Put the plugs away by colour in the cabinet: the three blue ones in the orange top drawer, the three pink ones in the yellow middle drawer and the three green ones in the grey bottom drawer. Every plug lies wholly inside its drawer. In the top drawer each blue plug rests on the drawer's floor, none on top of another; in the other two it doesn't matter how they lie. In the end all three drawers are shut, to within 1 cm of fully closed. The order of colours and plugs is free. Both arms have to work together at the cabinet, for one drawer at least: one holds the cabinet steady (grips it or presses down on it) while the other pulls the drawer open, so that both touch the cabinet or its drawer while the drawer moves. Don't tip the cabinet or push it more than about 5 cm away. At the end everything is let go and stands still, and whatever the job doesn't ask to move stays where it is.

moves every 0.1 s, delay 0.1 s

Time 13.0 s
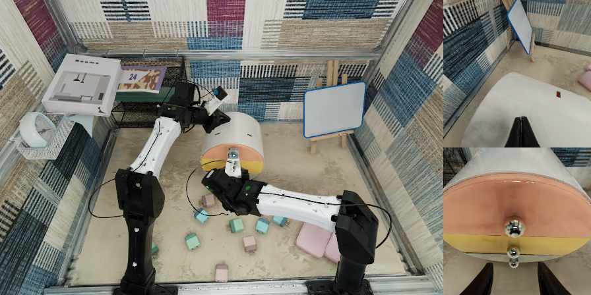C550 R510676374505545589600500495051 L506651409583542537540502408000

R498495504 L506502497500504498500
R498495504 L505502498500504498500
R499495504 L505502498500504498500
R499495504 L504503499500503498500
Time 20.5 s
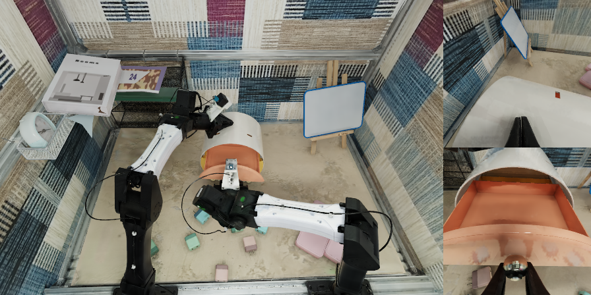C550 R509672360507544590600498493023 L508655409587535536535509407000

R505494486503502500500 L499519494491499504500
R504494487502502500500 L500519494491499504500
R502494488 L499519494491499504500
R501494489 L499519494491499504500
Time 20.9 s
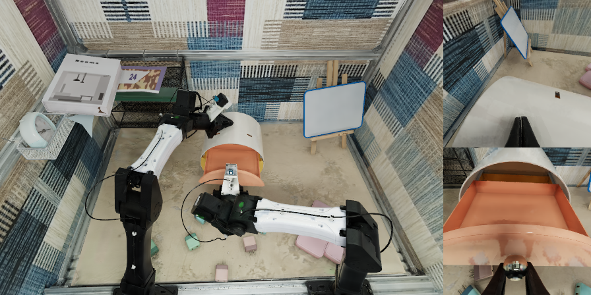C550 R509672356507544590600498493023 L508655409587535536535509407000

R500495492 L499519494491499504500
R499496494502501500500 L499519494491498504500
R499496497 L499519494491498504500
R499496498 L499519494491498504500
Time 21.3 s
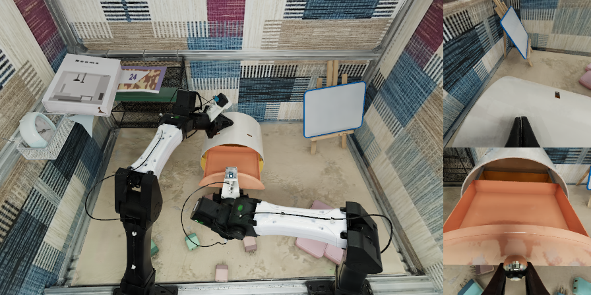C550 R509672353507545589600498493023 L508655409587535536535509407000

R499496498 L499519494491499504500
R499496498 L499520494491499504500
R499496498 L499520494491499504500
R499496498 L499519494491499504500
R499496499 L499519494491499504500
R499496500 L499519494491498504500
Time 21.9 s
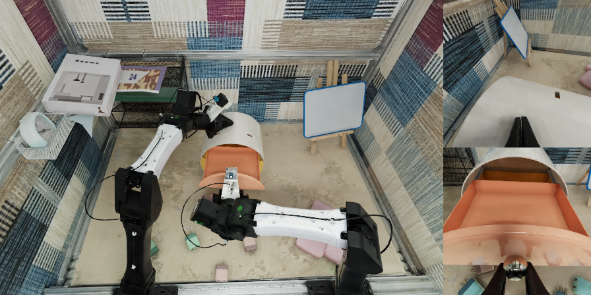C550 R509672353507545589600498493023 L508655409587535536535509407000

R499496502 L499519494491498504500
R499496502 L499519494491499504500
R499496502 L499520494491499504500
R499497502 L499519494491499504500
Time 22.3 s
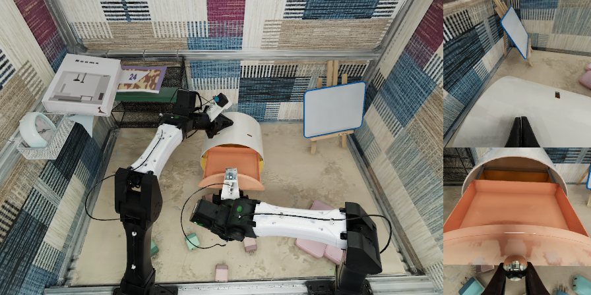C550 R509672352507545589600498493023 L508655409587535536535509407000

R500497502 L499519494491499504500
R500497502 L499519494491499504500
R500497502 L499519494491499504500
R500497502502501500527 L499514493490499504500
R500497502502501500527 L499510492490499504500
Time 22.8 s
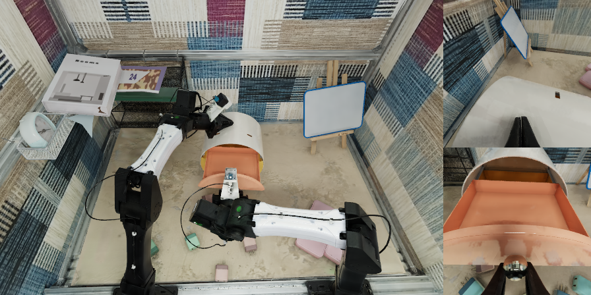C550 R509672353508543590600498492028 L508655408587535536535508407000

R500501500500500500518 L499505493489499504500
R501513497495498498500 L499501495489498504500
R503518490492497496500 L498498497490496505500
R504520484492496495500 L497494499491494505500
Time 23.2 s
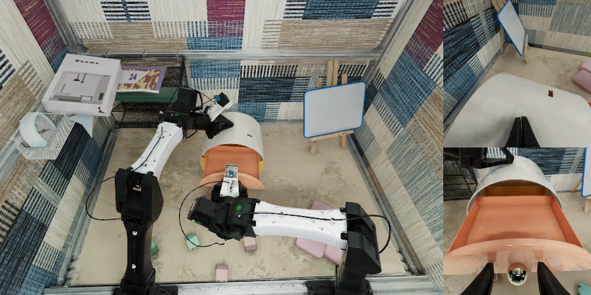C550 R508667354509537592599502489050 L509655406585541533535501406000

R507525478489493493500 L495487493490490506540
R509530474486491492500 L494480488490486506540
R512527475484489494500 L492478484489483507540
R513519477484487496500 L489476480489481508528
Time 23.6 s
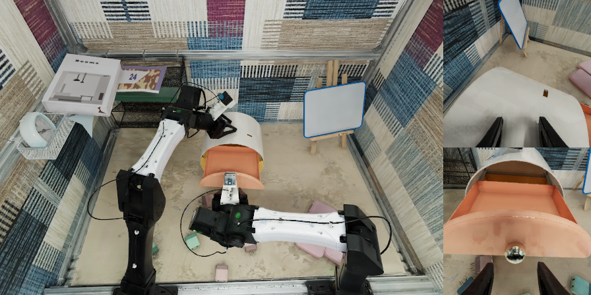C550 R509674348507542590600495495050 L509655403580550534542493410046

R519516480483484496524 L486476473487478509521
R521517481483481496524 L483476469487476510507
R524521482482479495513 L479476464488474510500
R524523484482478495500 L477477462489473510500
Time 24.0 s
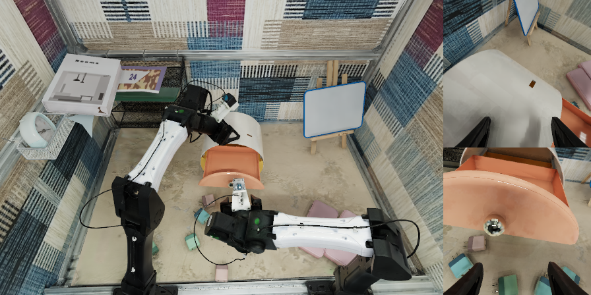C550 R516676344498551586599491507073 L508653395569563537556486419066

R523524486483477495500 L474477461491472508500
R523524487483476495500 L472475462494471507500
R514520487486479497500 L475477472498476504500
R511519487487480498500 L475478473500477503500
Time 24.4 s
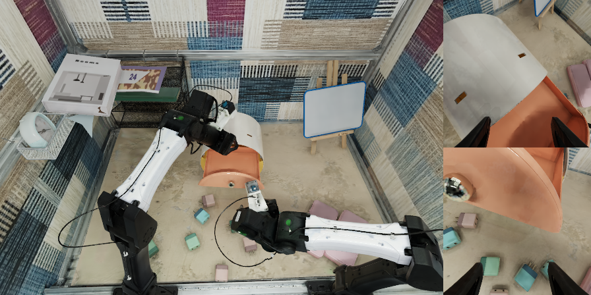C550 R528681341487562577596488526073 L504651379551576541575484436066

R510520487488480498500 L475481472501476502500
R513521487488480498500 L476484470501476501500
R515520488488481498500 L477484468503476499500
R514519488488480499500 L476485469505474498500
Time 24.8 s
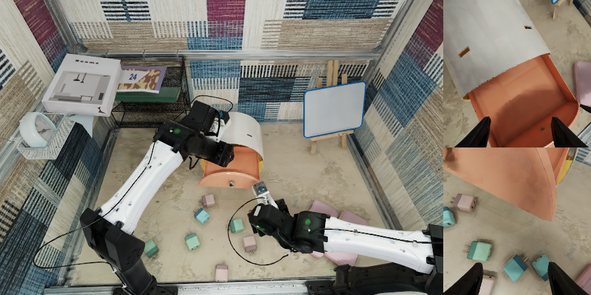C550 R533685340481567572592487537073 L500652368540580545585486449066

R512520487488480499500 L476487472506474497500
R511520487488480500500 L478489476507474497500
R509518487488480501500 L478493478507473496500
R507516487489481502500 L479495481507473496500
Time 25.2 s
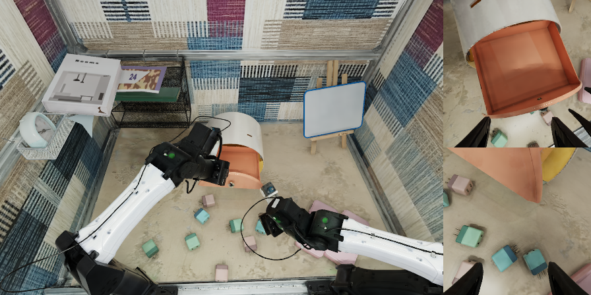C550 R541688340475573564587488548073 L494655354529582549593488465066

R508516486489480502500 L480500482507472496500
R509518485489480502500 L480502483508471496500
R507517485490482502500 L482501489508474496500
R507517485490481501500 L484504491508473496500
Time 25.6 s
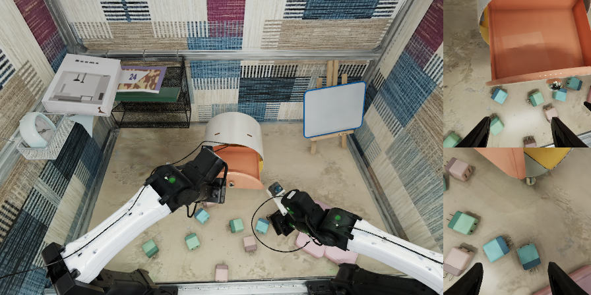C550 R547692340470577557582490556073 L491662343516583553598492483066

R509518485489480501500 L485508491507472496500
R506516485490483501500 L487505494507476496500
R506516484491482501500 L490509494506476497500
R505515484491481501500 L491513496506475498500
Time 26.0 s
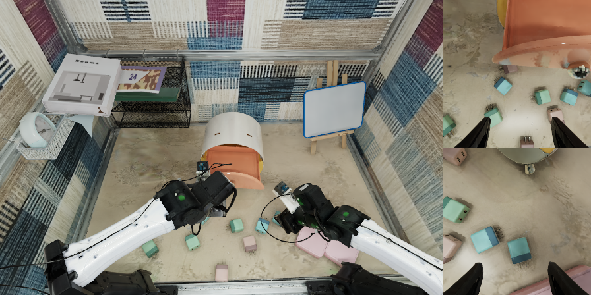C550 R553695341468580550577491563073 L489669337505583555600494501066

R503514485492484502500 L491511498506478499500
R505515486491484502500 L493518498505477500500
R504517485491482502500 L494521499505474500500
R506517486490483503500 L496525499503471500500
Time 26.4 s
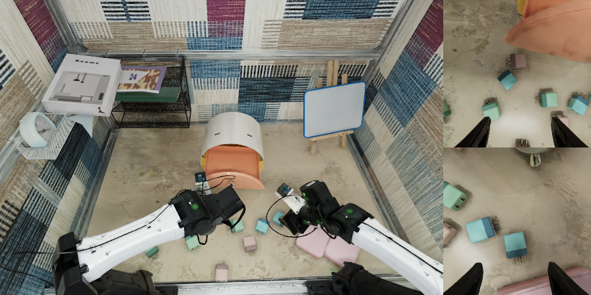C550 R557697342466583545571491570073 L489677333493583555598496518066

R505518486491483503500 L497527501502470500500
R501517485491484504500 L496521507502469499500
R499516486492485505500 L496516512503469499500
R497515488493488506500 L497515515502469498500
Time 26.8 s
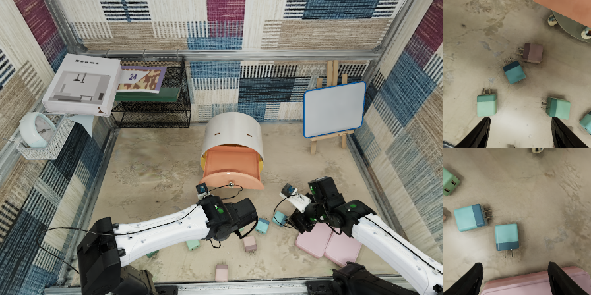C550 R562701343465585539565492575073 L490689331477585548591501542066

R496514489493490506500 L499514517502469498500
R492513491495491507500 L496515518502471499500
R487512494496492508500 L495516516501475500500
R486509494497493508500 L495507512501482500500
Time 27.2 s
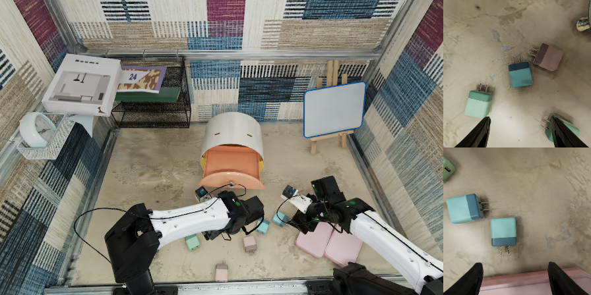C550 R564704343465587535562493578073 L490699334463585538577505564066

R485509494497494508500 L494505512502487499500
R485509493497495508500 L495503512503490499500
R485511493496495508500 L495505513503491499500
R486509491495495508500 L496504511503493499500
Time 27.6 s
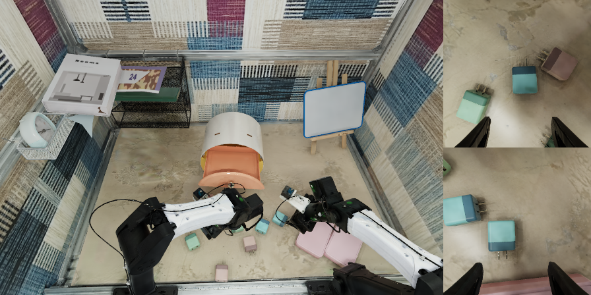C550 R564707344465586536562493579073 L488703336458585533569506572066

R486507491496495508500 L496503510503495499500
R486506490496495508500 L494502509502496499500
R486507489495495507500 L493503509502496500500
R486508488494495507500 L492503509502497500500
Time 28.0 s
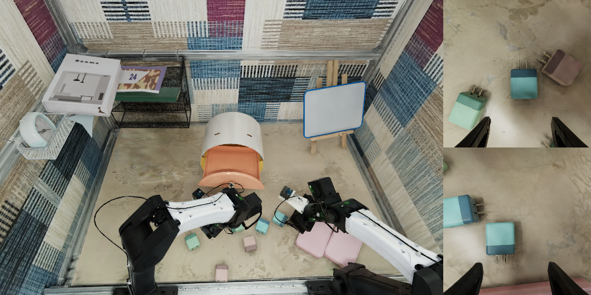C550 R563708345464586536561493579073 L488706338457585532567505574066

R487507488494496507500 L493504508
R488507489495496507500 L492504508
R488507488495496507500 L494501509
R488506488495496507500 L496498508
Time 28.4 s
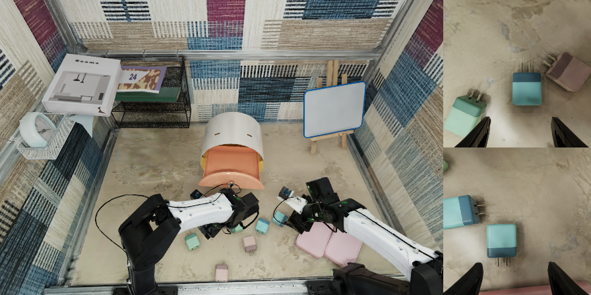C550 R562709345464587535560493579073 L486708338457585531565505575066

R489505488495497507500 L497496508
R490504489495497507500 L497496507
R490504488494497507500 L496496506
R490504488494497507500 L496495506
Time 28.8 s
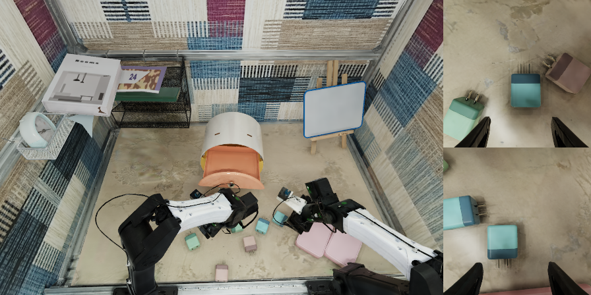C550 R562710345464587535560493580073 L486709339458585532565504576066

R490503489495497507500 L496495505
R492502491496497506500 L498495504
R493500494497498505500 L499496503
R495498498499498503500 L499496503
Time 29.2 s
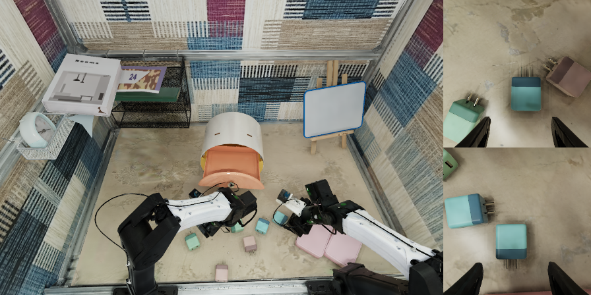C550 R560711342460586531559499581073 L485709339457585531565505576066

R498499499 L500496502
L500496502
L500497501
L500498501
